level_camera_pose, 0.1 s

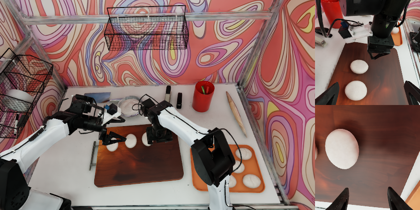R -22 757 400, -5 100 4, 99 5 16, 62. L -172 655 405, 86 50 8, 16 -13 -98, 98. Camera 854, -3 78 63, 100 4 0
R495689350495600504599505516062 L457664351586550508516487402098

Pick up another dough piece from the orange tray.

R503687347492599508595506531069
